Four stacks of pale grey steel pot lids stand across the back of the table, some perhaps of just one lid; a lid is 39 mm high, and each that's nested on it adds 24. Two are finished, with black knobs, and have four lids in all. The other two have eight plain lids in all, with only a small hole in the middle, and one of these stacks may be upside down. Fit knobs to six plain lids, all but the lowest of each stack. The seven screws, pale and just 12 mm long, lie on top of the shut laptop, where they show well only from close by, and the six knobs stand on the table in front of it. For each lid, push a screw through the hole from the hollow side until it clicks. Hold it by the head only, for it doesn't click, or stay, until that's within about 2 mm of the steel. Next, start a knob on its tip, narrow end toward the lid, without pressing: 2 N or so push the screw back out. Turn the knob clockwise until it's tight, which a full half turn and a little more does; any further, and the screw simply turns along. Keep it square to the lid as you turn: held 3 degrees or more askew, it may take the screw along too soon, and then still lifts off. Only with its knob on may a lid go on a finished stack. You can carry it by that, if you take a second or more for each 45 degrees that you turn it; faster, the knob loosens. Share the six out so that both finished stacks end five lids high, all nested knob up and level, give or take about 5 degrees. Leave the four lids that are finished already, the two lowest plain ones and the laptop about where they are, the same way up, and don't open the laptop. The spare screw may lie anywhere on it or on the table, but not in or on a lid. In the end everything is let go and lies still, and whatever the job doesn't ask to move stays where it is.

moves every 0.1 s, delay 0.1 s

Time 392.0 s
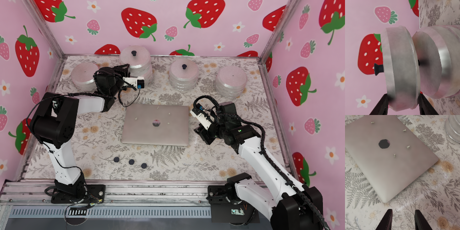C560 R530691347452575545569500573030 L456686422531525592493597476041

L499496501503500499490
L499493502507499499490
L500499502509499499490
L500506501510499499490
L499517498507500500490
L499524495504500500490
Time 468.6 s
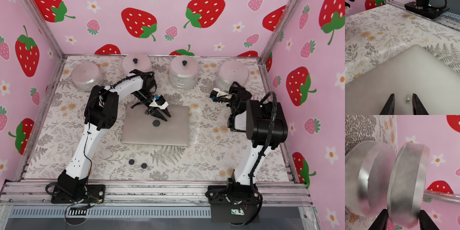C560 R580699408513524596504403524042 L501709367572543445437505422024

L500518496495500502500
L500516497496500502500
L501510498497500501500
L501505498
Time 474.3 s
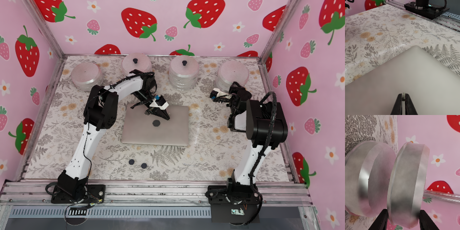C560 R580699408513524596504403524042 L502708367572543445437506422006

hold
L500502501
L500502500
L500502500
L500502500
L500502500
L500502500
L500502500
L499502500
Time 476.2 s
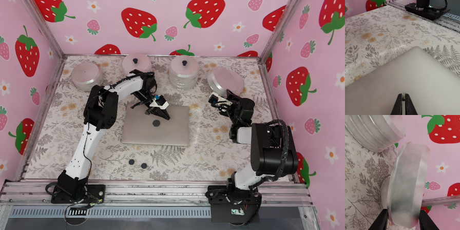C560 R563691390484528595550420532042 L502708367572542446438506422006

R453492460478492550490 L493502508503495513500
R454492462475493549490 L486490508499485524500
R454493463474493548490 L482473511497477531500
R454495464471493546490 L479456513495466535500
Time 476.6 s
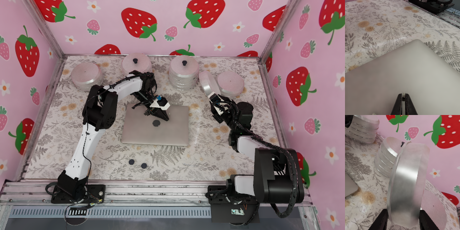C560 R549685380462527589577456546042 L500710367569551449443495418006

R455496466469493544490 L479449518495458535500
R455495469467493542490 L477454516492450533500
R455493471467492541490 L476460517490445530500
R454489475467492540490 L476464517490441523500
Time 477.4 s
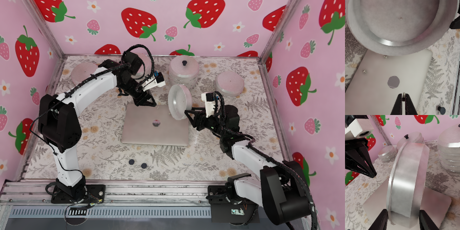C560 R520682364427527563566552555042 L488682371560580495537467413006

R455482495466492529490 L513501516499471500500
R467488499471496522490 L519514515501482499500
R477492502477499516490 L522519514502489499500
R488490503487501510490 L518518511501494500500
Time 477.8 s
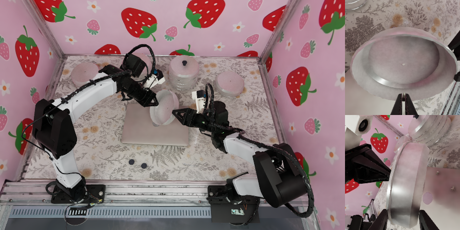C560 R507683362417526549546582534042 L491683371558581505558463427006

R493488503494501507490 L513519508500496501500
R495485504500500504490 L506514507501497502500
R496485504502500503490 L503507507503497501500
R496486504503499502490 L503503508504498501500
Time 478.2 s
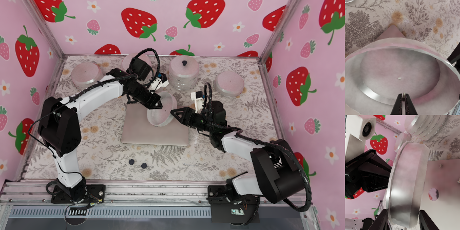C560 R506684362416526548541588523042 L494687370558582503560460430006

R496486503504499502490 L502503508504498501500
R497488503504499501490 L502503508505498501500
R498492501 L502503508505498501500
R499496500 L502503507504499501500
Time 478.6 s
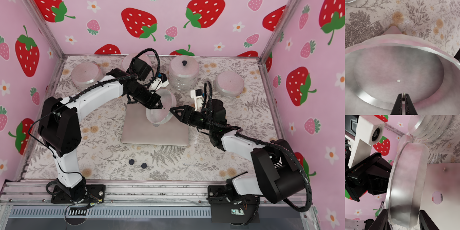C560 R505681363416524548540588525042 L495688371557582504561461431005

R500498499 L501501506503499500500
L501500504
L500501503
hold
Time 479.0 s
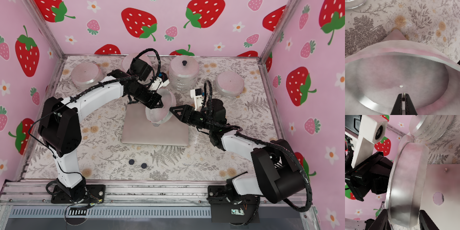C560 R505681363415524548539588526042 L495688372557582507561463430005

hold
hold
hold
hold
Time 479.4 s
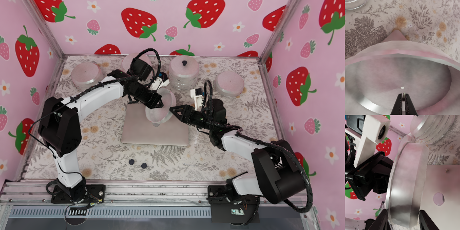C560 R505680363415523548539588527042 L495688373557582507561463430005

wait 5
L501500500
L502501500
L502502501
L502501501
L502501501
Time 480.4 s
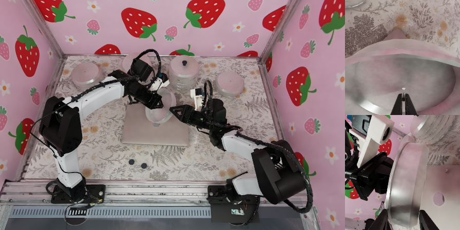C560 R505680363415523548539588527042 L495689373557582507561463430005

L503500502
L503501502500501500500
L503502501
L503500501
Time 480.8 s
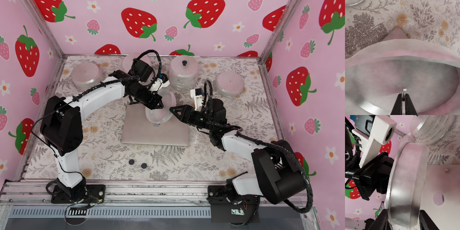C560 R505680363415524548540588526042 L495691373556582506562463431005

L503497501
R500498501 L503496501
R500498501 L503496501
R500498501 L503496501
R500498501 L503496501
R500498501 L503496501
L503497501
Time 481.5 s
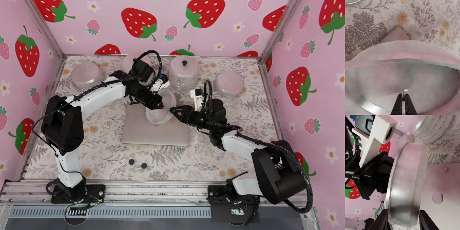C560 R505681363416525548540588526042 L495691373556583506562463431005

L502498500
hold
hold
hold
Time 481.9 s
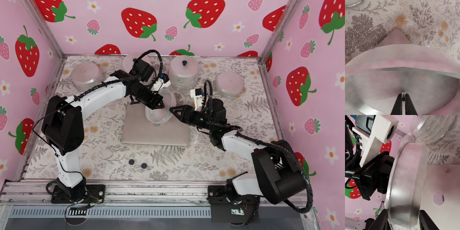C560 R505680363415524548539588527042 L496690373557582506561463430005

hold
L501501501
L502502501
L504504501499501501500
L505506501
L506507501
L506509499499502500500
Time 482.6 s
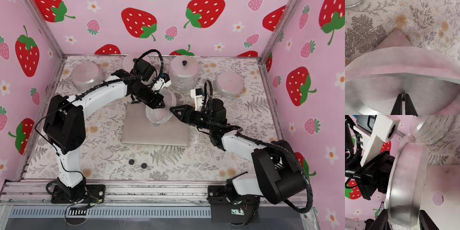C560 R505680363416524548540588527042 L497691373556582505561463430005

L505508499499502498500
L504506499499502496500
L503505499499502496500
L502505499499502496500
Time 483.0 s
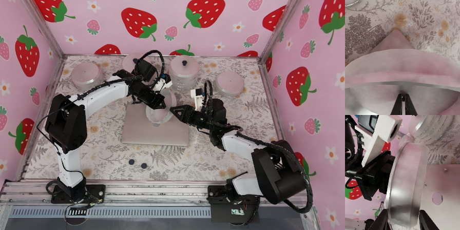C560 R505681363416524548540588526042 L498692373557582504560462430005

R499499499 L502505499499501497500
L502505499499501497500
L502505499
R499499499 L502504499
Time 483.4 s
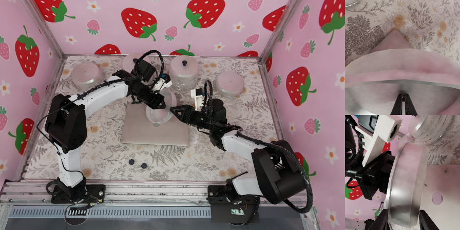C560 R505681363416524548540588526042 L498692374558581504559461430005

R498498499 L501504499
R498498499 L501503499
R498498499 L501503499
R498497499 L501502499
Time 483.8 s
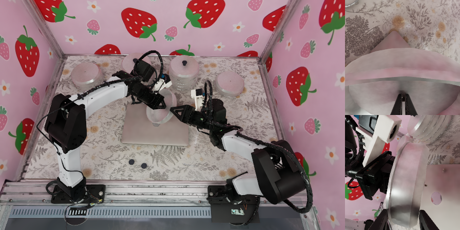C560 R505681363416525549541588525042 L498692374560580503558459430005

R498497499 L500502499
R498497499 L500502499
R498497499 L500502499
R498497499 L501502499
R498497499
R498497499
R498497499
R498496499
R498497499 L500501499500500500514
R499496499 L500500499500500500514
R499496499 L500500499500500500508
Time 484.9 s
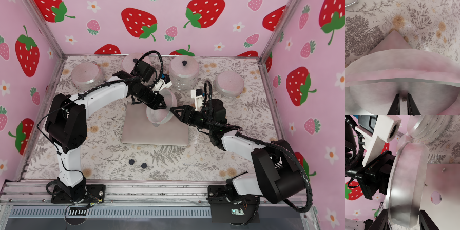C560 R505682363416525548541588525042 L498693374560580503558459430015

R499496500
R499496500
R499496500
R499496500 L500500498
R499496500 L500500497
R499496500 L498500496499500501500
R499495500 L497499495498500502500
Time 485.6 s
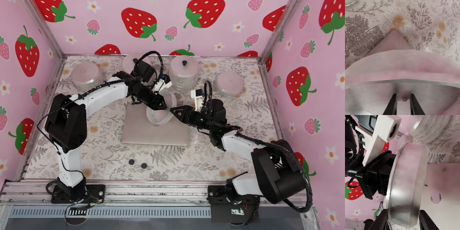C560 R505682363416525548541588525042 L498693374560580503558459430018

R499495500 L494497493497501502500
R499495500 L491494490496501502500
R499495500 L485488487495501502500
R499495501 L479481485495501502500
R500495502 L468471484495500504500
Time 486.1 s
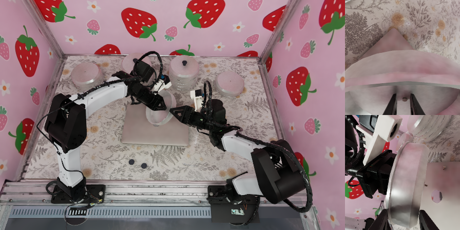C560 R505682362415525547540588525042 L497693373560580501558458430018

R502496505 L459461484496499505500
R505500507500504500490 L452450480495494509530
R506507507497505498490 L448441477494490511530
R508517505493506496490 L449436466493481516516
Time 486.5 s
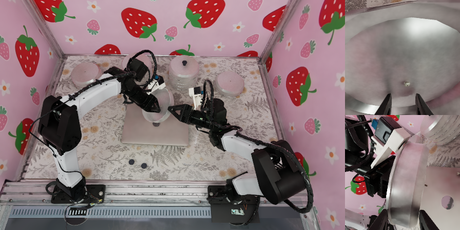C560 R503675362412517545534587535042 L489687368555583495560456433040

R508523504491506495490 L449439455490473520500
R507523502490505495490 L453458448489464522500
R506522501490504495490 L459477445490459522500
R505521499491503496490 L463504447492456520500
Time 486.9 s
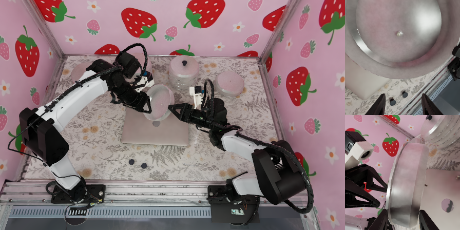C560 R503676363413517547536587534042 L480673356543590498578461451048

R504516499493502497490 L465525452494454518500
R502512498495501498490 L467541460498456515500
R502509498497500498490 L473546468503458512500
R501506498 L478550475506461509500
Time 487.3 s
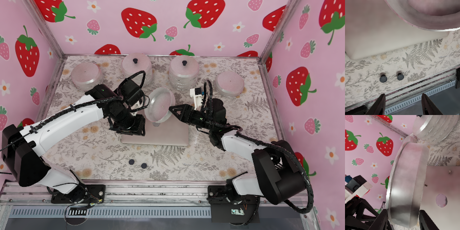C560 R504679363415522548539588528042 L472685335525597498595475483048

R501504498 L483552481508464507500
R500502498 L485548488508469505500
L487544492507474503500
L487527497505480503500
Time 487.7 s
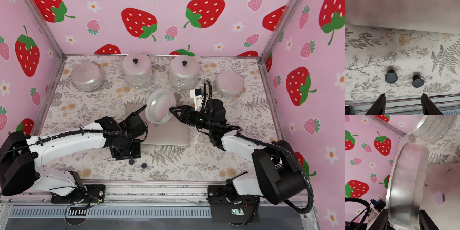C560 R504680362415524547539588526042 L466707322512599501599488508048

L487514499503486503500
L491501505504490502500
L491497507504493503500
L491495507504494503500
